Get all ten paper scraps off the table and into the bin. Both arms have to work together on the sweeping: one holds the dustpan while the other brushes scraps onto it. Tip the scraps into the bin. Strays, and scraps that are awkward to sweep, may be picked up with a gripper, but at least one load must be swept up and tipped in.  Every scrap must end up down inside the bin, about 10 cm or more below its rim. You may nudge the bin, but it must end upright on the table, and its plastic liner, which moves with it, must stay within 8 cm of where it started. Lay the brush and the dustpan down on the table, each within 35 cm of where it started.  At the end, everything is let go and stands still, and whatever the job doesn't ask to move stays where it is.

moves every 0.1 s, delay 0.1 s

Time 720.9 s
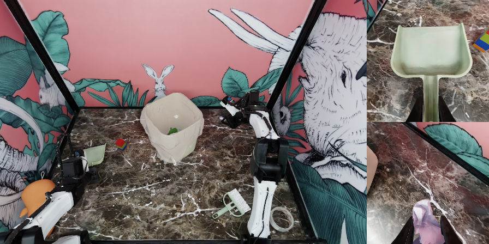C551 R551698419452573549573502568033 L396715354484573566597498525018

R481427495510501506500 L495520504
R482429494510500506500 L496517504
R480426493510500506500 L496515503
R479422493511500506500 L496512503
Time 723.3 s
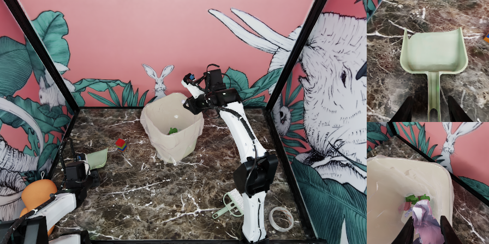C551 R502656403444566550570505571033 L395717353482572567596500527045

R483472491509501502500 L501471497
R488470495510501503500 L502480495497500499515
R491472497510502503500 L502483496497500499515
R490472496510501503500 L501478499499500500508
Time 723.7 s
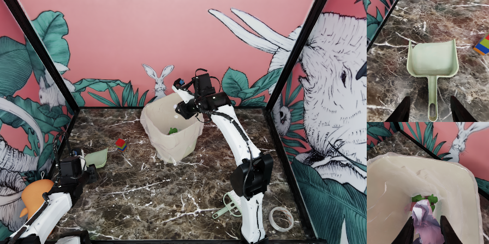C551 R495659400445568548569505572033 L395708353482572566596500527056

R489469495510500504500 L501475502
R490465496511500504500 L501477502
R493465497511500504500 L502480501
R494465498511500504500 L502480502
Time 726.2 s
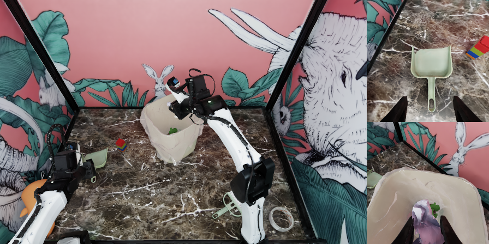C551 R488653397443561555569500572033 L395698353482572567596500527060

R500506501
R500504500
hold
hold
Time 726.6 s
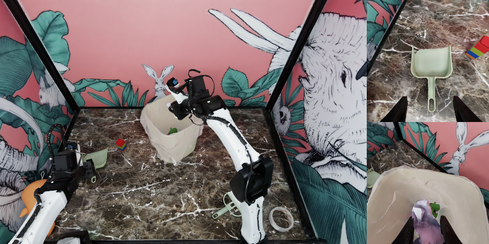C551 R488654398443562554569500572033 L395698353482572567596500527060

hold
R501500499500500500534
R501500499500500500534
R501500499500500500520
hold
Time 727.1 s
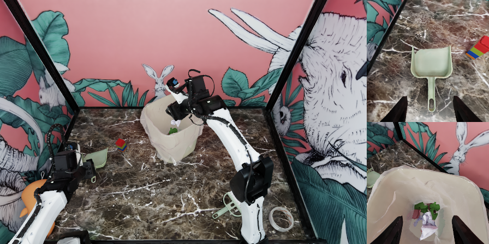C551 R488654398443562554569500572066 L395698353482572567596500527060

hold
hold
R512499495
R523497490500500499500
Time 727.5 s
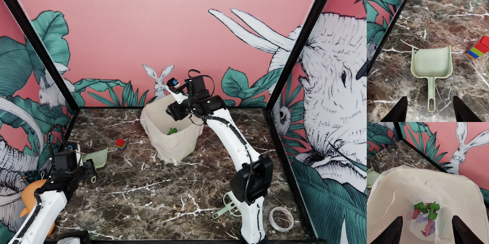C551 R488655398444563554569500572066 L395698353482572567596500527060

R534490484501500499500
R542476482504500500500
R544471480505499500500
R542475477504498500500
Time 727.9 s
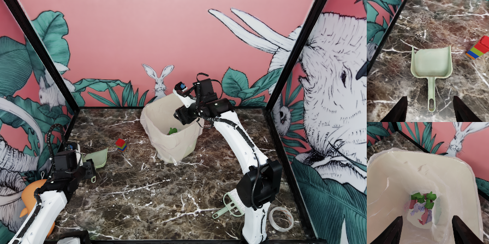C551 R500655394447565554571499570066 L395698353482572567596500527060

R540484477502497500500
R539491476501497500500
R540493476500497500500
R539493476500496501500
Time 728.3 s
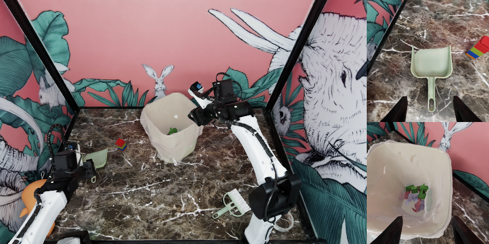C551 R513652389449565556572497569066 L395698353482572567596500527060

R538493476501496502500
R537496475501495503500
R536498475500495503500
R533498477500494504500
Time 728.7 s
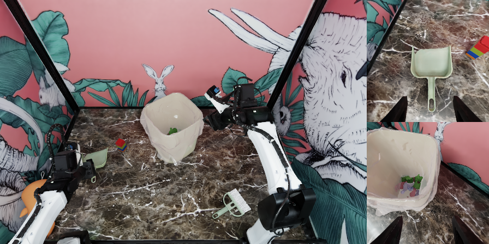C551 R527652383450565557573497569066 L395698353482572567596500527060

R521498481500494504500
R515499482500494504500
R511498483500494504500
R513498483500495504500
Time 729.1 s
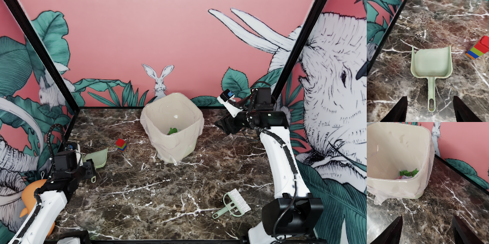C551 R537652380448564556572498569066 L395698353482572567596500527060

R512497485500496504500
R508497485500495504500
R505497487500495504500
R504498488499496503500
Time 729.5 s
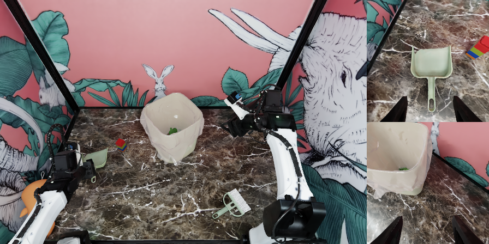C551 R542652377447564556571498570066 L395698353482572567596500527060

R504498488499496503500
R504497488499497504500
R505497488500497504500
R501496489500497504500
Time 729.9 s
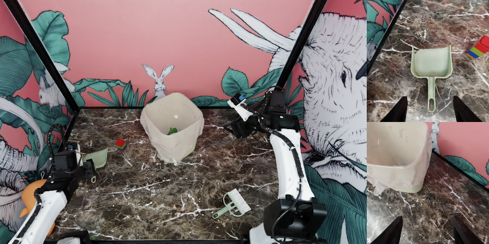C551 R545653376446564555571498571066 L395698353482572567596500527060

R498496490500497503500
R496496491499497503500
R496496492499497503500
R496496492499497504500
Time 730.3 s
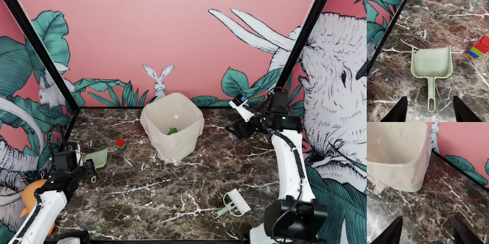C551 R546653376446564555570498571066 L395698353482572567596500527060

R496495493500498504500
R497495495500498503500
R498496496
R499499498
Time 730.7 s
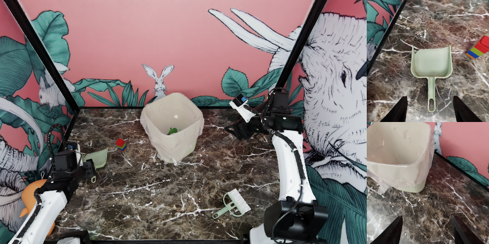C551 R545652374443562554569500572066 L395698353482572567596500527060

hold
hold
hold
hold
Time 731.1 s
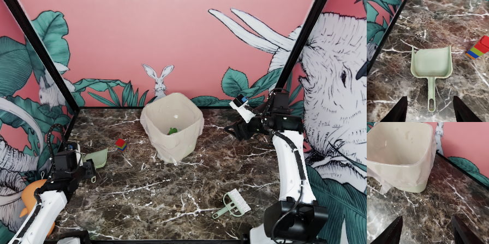C551 R545652374442562553569501573066 L395698353482572567596500527060

hold
hold
hold
hold
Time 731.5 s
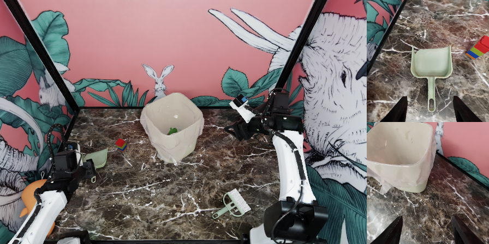C551 R545652374442562553569501573066 L395698353482572567596500527060

hold
hold
hold
hold
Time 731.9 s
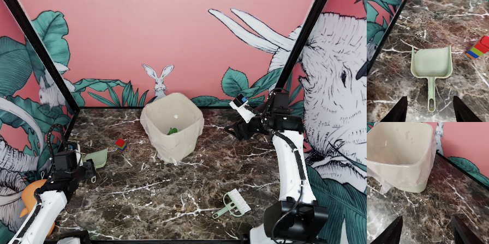C551 R545652374442562553569501573066 L395698353482572567596500527060

hold
hold
hold
hold
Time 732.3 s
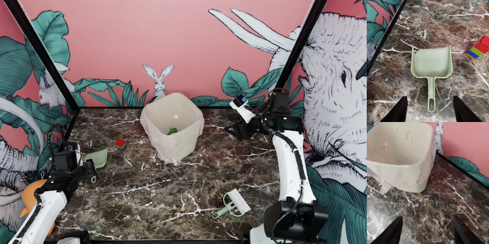C551 R545652374442562553569501573066 L395698353482572567596500527060

done
